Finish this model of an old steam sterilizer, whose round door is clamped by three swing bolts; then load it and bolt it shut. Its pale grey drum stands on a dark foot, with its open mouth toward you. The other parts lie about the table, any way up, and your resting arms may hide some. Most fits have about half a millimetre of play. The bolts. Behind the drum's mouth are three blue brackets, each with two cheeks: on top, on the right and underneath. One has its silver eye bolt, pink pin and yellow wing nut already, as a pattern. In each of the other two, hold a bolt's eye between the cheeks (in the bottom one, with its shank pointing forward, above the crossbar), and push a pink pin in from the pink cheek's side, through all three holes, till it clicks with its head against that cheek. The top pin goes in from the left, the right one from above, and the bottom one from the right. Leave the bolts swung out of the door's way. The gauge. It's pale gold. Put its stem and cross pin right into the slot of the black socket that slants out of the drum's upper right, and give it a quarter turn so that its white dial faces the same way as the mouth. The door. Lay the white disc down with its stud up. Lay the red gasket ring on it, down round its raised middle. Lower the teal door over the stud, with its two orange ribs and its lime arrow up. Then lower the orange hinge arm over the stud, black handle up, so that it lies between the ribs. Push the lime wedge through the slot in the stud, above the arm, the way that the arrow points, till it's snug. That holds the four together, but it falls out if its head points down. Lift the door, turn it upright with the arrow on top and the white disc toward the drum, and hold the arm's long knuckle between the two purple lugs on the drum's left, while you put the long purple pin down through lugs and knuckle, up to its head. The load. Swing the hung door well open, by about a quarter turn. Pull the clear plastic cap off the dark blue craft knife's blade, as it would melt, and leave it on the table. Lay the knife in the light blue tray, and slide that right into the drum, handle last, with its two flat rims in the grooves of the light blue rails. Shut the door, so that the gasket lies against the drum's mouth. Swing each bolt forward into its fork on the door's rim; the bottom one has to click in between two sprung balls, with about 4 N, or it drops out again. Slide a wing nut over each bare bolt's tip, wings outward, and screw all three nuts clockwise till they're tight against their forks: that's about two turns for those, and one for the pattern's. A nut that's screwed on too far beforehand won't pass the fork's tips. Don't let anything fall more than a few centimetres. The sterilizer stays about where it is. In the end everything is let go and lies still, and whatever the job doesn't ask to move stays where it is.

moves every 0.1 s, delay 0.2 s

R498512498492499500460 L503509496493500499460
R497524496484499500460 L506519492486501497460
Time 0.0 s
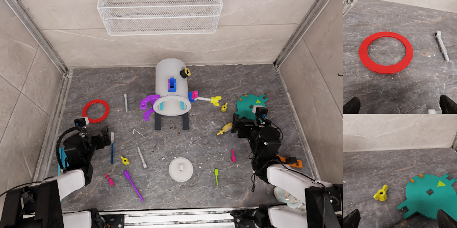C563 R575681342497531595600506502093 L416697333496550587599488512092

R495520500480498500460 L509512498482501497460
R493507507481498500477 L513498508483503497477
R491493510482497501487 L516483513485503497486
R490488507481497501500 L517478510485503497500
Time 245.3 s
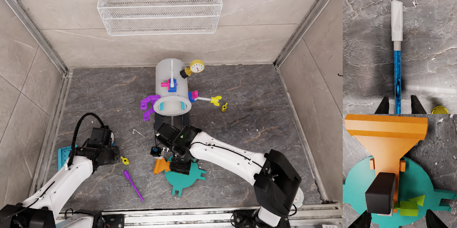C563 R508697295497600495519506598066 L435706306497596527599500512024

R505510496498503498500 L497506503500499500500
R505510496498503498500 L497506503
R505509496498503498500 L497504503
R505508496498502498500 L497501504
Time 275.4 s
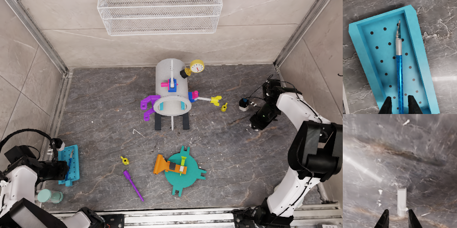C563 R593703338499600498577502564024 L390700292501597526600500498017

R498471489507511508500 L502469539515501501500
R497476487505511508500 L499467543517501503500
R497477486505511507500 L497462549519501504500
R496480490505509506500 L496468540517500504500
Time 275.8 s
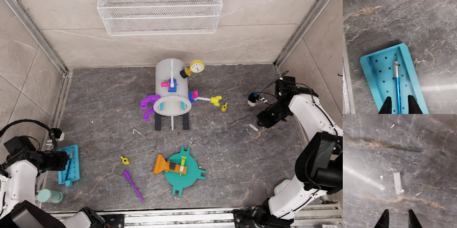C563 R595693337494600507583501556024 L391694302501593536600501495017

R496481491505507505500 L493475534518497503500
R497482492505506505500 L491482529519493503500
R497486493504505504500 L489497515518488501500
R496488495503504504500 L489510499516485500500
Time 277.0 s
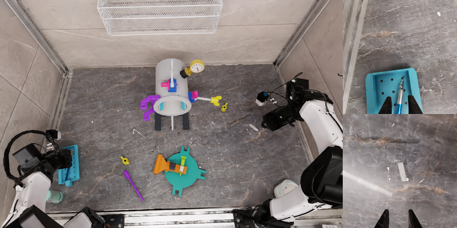C563 R596686332488598514589504546024 L390698307491581558599501514017

L491494502509494503500
L491493502509494503500
L492491503508496503500
L492490503508496503500
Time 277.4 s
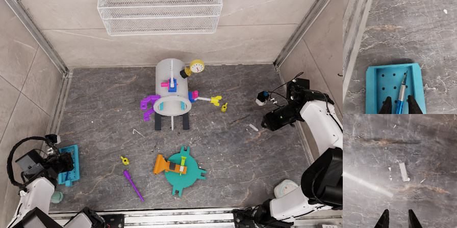C563 R595686332488598514589505546024 L389701305488579560598500520017

L492491502507496502500
L494493500506496502500
L494494500506497502500
L495494501506497502500
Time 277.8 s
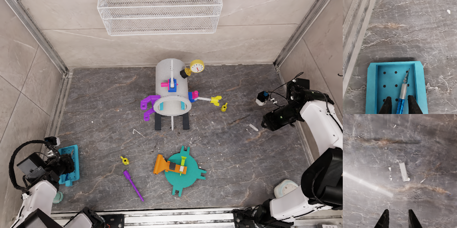C563 R595686332488598514589505546024 L389702303486578561597499523017

L494492503505498502500
L494490505505498503500
L493488505505498503500
L493488505505499503500
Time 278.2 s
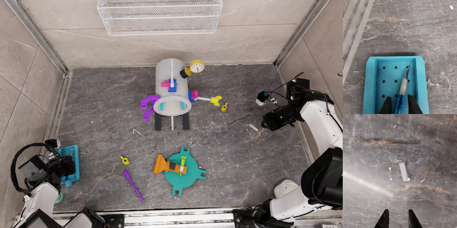C563 R595686332488598514589505546024 L390704302486578561597498525017

L493489505505499503500
L494490505505499503500
L494491505504499502500
L496493503503499502500
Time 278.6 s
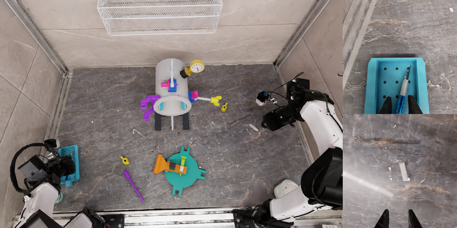C563 R595686332488598514589505546024 L389703303485577562597499525017

L498497502
L499498501
hold
hold
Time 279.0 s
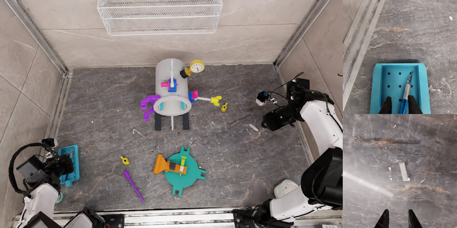C563 R595686332488598514589505546024 L388701304483574565597500526017

hold
L500501499499500500540
L500501499499500500540
L500501499499500500540
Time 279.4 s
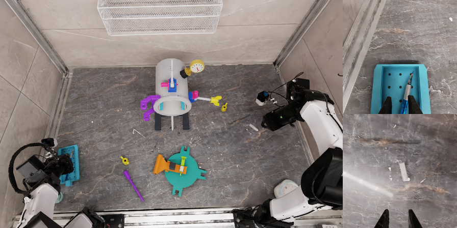C563 R595686332488598514589505546024 L388700304482574565596500526027

L500501499499500500536
L500501499499500500526
L500501499499500500509
hold
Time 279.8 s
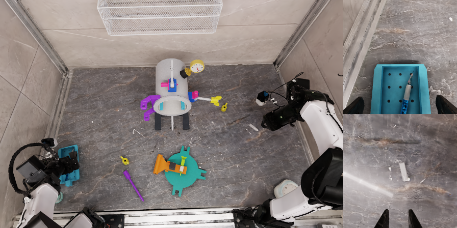C563 R595686332488598514589505546024 L388700304482574565596500526087

hold
hold
L497499505501500501500
L494498510503499503500
L493503513503499503500
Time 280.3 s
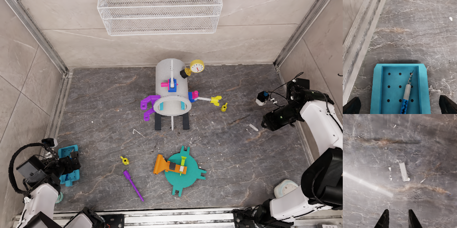C563 R595686332488598514589505546024 L388701304483574565596500526091

L494508515503500502500
L496508513
L497507511
L497506510502500501500
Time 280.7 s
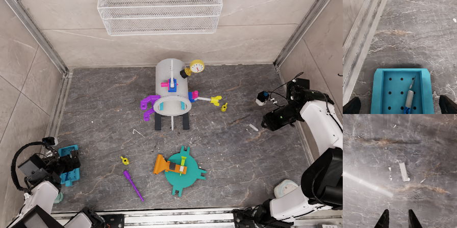C563 R595686332488598514589505546024 L387703306482574565596500526091

L498508509
L499508507
L500507507500499500500
L500507507
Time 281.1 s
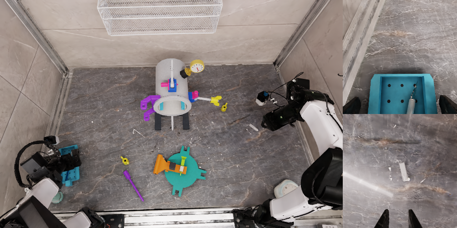C563 R595686332488598514589505546024 L386705308482574565597500526091

L501508506499500500500
L500506505
L499504504
L499502505
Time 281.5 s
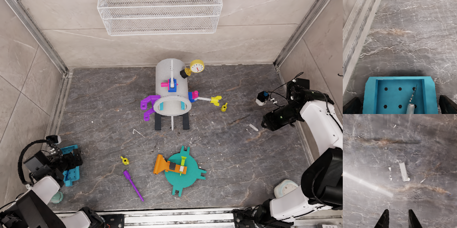C563 R595686332488598514589505546024 L387707309483575564597500526091

L499501504
L499501504
L499501503
L499501503
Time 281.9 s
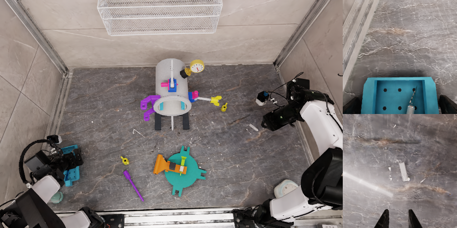C563 R595686332488598514589504546024 L387708309483575564597500526091

L499501503
L500501502
hold
hold
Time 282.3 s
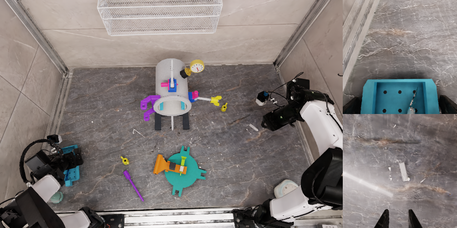C563 R595686332488598514589504546024 L386708310482575564597500526091

hold
hold
hold
L500501499500500499481
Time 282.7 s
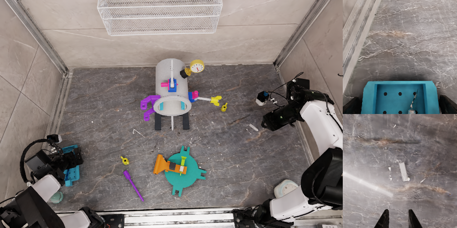C563 R595686332488598514589504546024 L386708310482574565597501526091

L500501499500500499481
L501501499500500499489
L501500499500500499491
L501500499500500499491
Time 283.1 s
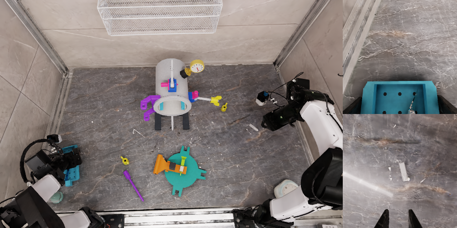C563 R595686332488598514589504546024 L386708310482574565597501526082

L501500499500500499491
L504496496498500498490
L507491492495500496490
L503479496498500498490
L497467503501500501490
L494470507503500503490
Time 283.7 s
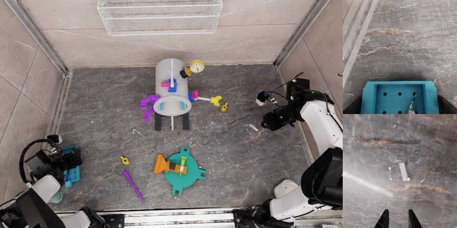C563 R595686332488598514589504546024 L387707309483576563597499526082

L495478507503500503490
L497488503
L498492501
L497490503
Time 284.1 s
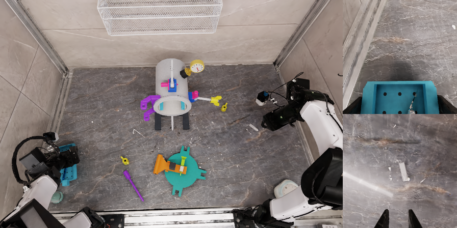C563 R595686332488598514589504546024 L387702309483575564597500526082

L497490503
L496489504502500502490
L496491504
L497494503
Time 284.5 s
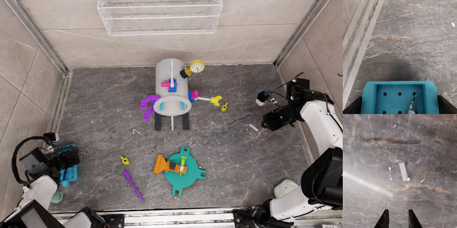C563 R595686332488598514589504546024 L387702309483575563597500526082

L499498501
hold
hold
L503502498498499499490
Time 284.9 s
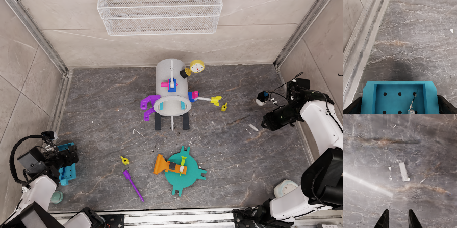C563 R595686332488598514589504546024 L386700310482574565597500526082

L507504496495498498490
L517504497493498497490
L526502499492498497490
L535498500492499497490
L539496499491499497490
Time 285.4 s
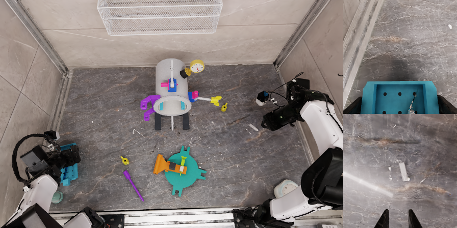C563 R595686332488598514589504546024 L390700310483577561597500526082

L534497497492499498490
L533497494492498499490
L534497491492498499490
L538494491492500500490
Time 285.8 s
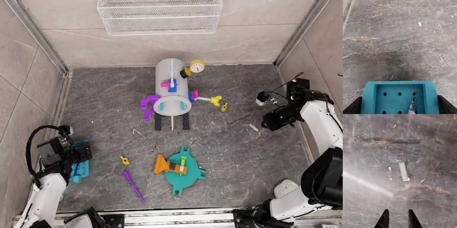C563 R595686332488598514589504546024 L403697312487580558598500522082

L524496493494498500490
L523495490495498501490
L525495486495498502490
L533492484495500503490
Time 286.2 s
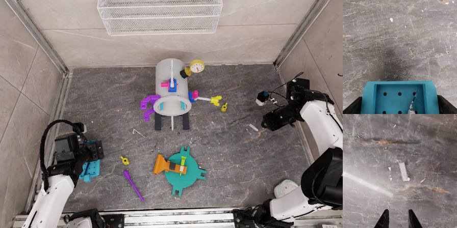C563 R595686332488598514589504546024 L415694312490583555598501517082

L534488482497501503490
L529487479497499504490
L524490477497499504490
L522489475498499505490
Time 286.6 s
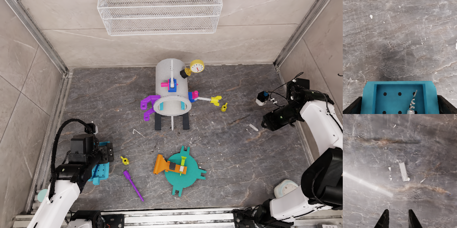C563 R595686332488598514589504546024 L428690309492583555599502511082

L521488473499500505490
L517488475500499505490
L517485476502500504490
L517484478504501503490
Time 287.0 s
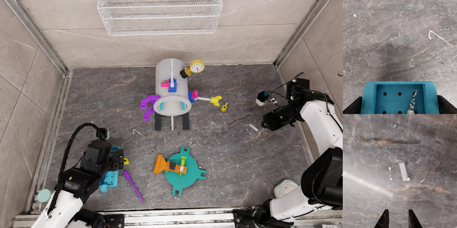C563 R595686332488598514589504546024 L439685302494582556600504504082

L513487482503501502490
L514484490504501501490
L517481498504502501490
L524478508503503501490
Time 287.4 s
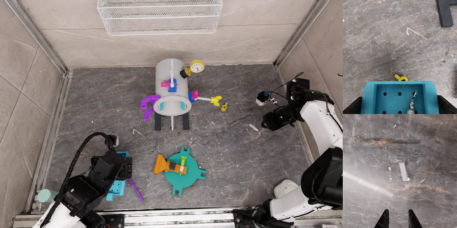C563 R595686332488598514589504546024 L448679296499580560600503497082

L527477516502502501490
L526482521501501502490
L528486521501502503490
L531487522501503502490
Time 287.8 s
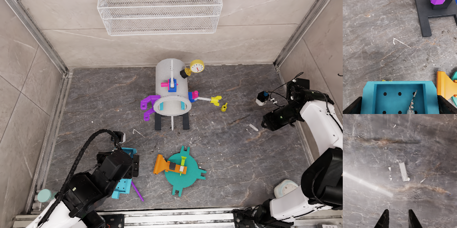C563 R595686332488598514589504546024 L457671298505577563600501491082

L534483524503503501490
L526487520503502500490
L528491519503502501490
L530493519502502501490
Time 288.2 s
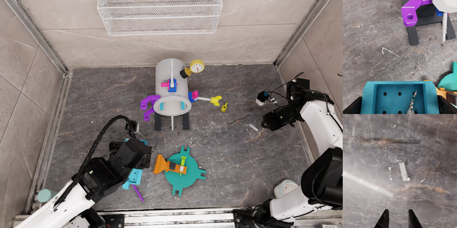C563 R595686332488598514589504546024 L467666304507578562599502487081

L538492522502503501490
L530494519502502501490
L530496518503502501490
L533498518503503501490
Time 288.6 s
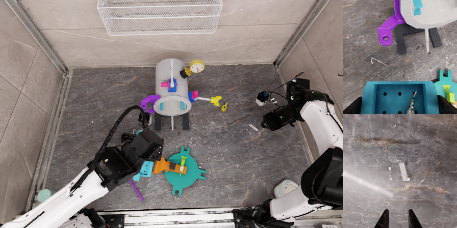C563 R595686332488598514589504546024 L477663310509578562599502483081

L540498520502504501490
L532500517502503501490
L532501516502503501490
L535504515502503501490
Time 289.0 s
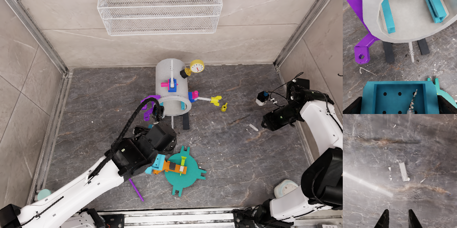C563 R595686332488598514589504546024 L488662315512577563598501479081

L541505517502504501490
L544509517502504501490
L543510516502504502490
L534508512502504501490
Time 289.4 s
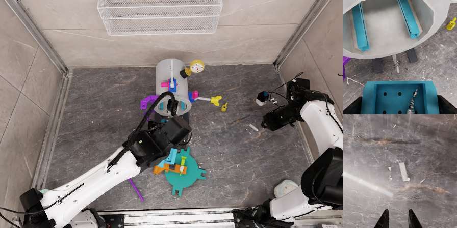C563 R595686332488598514589504546024 L499661320515576563597501476081

L532509511502504501490
L531511510502503502490
L533512510502504502490
L533515509501504502490
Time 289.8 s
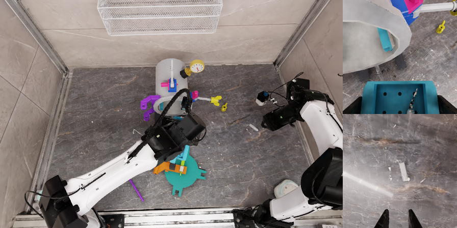C563 R595686332488598514589504546024 L509663323518576563596500472081

L528516507501503502490
L527514507501503502490
L528515506502503501490
L529516506502503501490
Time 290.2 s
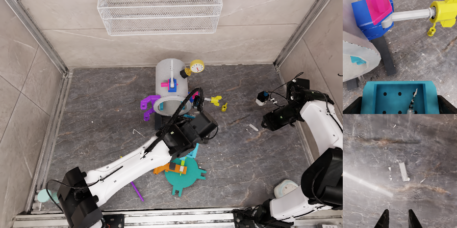C563 R595686332488598514589504546024 L519665325520575563595500469081

L531518506501504501490
L533520507501504501490
L537523506502504501490
L541526504502505501490
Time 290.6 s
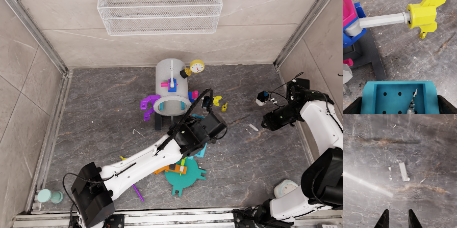C563 R595686332488598514589504546024 L527668327522575562594500467081

L542529502501505502490
L541529502501505502490
L537529502501505501490
L534530501501504501490
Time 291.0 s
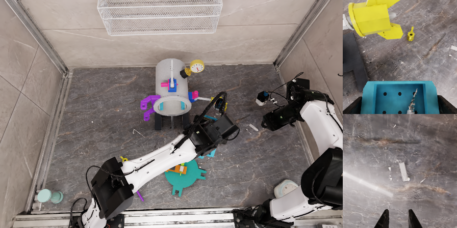C563 R595686332488598514589504546024 L539673328526574562593499462081

L535532499501505501490
L537533498502505501490
L538538497501506501490
L538541498501506501490
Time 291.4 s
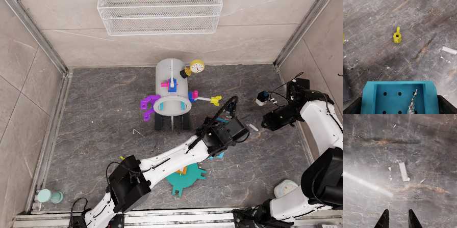C563 R595686332488598514589504546024 L549679329528574561591499459081

L530536499501506501490
L523536511501504501490
L518536521501503501490
L515532525
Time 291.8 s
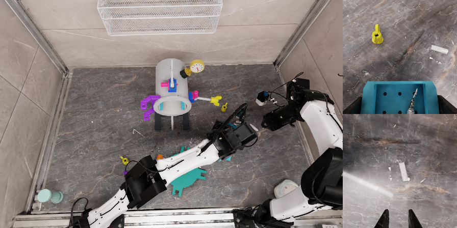C563 R595686332488598514589504546024 L559688328532573560589499454081

L507535527
L499535527501500502490
L498531526
L500525519
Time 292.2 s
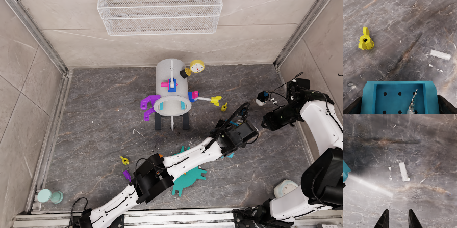C563 R595686332488598514589504546024 L564694333534573560588498453081

L502524511
L502524506
L501526504501500502490
L499529503500500503490
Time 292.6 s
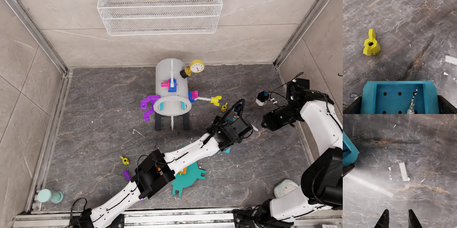C563 R595686332488598514589504546024 L563698339533572561589498453081

L497534502499500505490
L496537502499500505490
L496537501499500505490
L496533501499500504490
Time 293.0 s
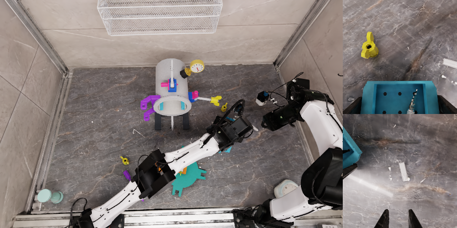C563 R595686332488598514589504546024 L563699339534571561588497453081

L495532501499500504490
L495531500499500505490
L495530500499500505490
L495528500499500505490
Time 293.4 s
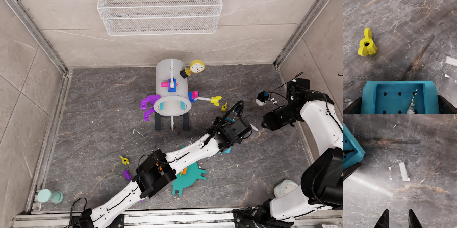C563 R595686332488598514589504546024 L564701339534572561588498453081

L495528501499500505490
L495528501499500505490
L495528501499500504490
L495525501499500504490
L497516500500500503490
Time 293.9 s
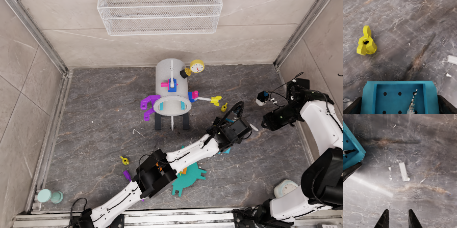C563 R595686332488598514589504546024 L563703339534572561588498453081

L499506501
hold
hold
hold
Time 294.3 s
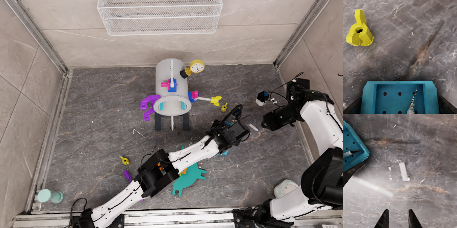C563 R595686332488598514589504546024 L563708339532574560588500453081

hold
hold
hold
hold
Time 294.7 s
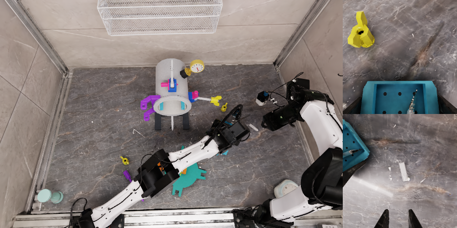C563 R595686332488598514589504546024 L563708339532573560588500453081

R500501500500500500516 L499500500500500500514
R500500500500500500516 L499500500500500500511
R500500500500500500509 L499500500500500500509
hold
